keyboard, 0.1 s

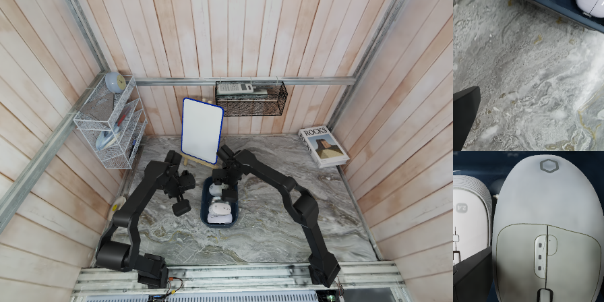R -11 802 440, -34 94 -1, -1 1 100, 58. L -184 764 373, 16 98 7, 41 0 -91, 86. Camera 901, 0 77 64, 100 0 0

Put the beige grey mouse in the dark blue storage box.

R> a1 f1 w1 e1 x6
